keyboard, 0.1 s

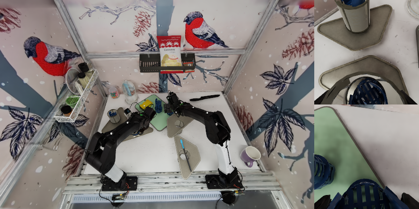R 97 787 639, -11 72 68, 99 -1 17, 80. L -184 737 452, -53 71 45, 68 4 73, 75. Camera 880, -2 76 65, 100 2 0

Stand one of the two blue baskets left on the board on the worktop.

R> w1 x1 L> f6 s1 x5
